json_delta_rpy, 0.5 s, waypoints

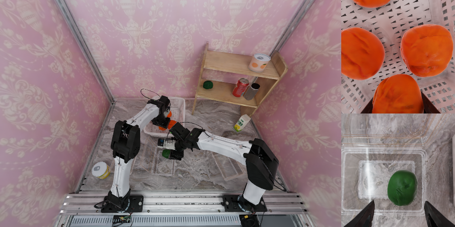R 236 63 96, 4 47 -88, 100 -9 -1, 72. L 423 117 84, 14 -9 -99, -40 -92 3, 54. Camera -53 66 798, 63 0 -77, 0 -100 0

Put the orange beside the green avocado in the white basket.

{"right": {"position": {"x": -0.3, "y": 0.2, "z": 0.1}, "rotation": {"roll": 0.1, "pitch": 0.1, "yaw": 0.1}, "grip": 0.76}, "left": {"position": {"x": 12.0, "y": 4.3, "z": -30.7}, "rotation": {"roll": 0.3, "pitch": -2.0, "yaw": 1.3}, "grip": 0.49}}
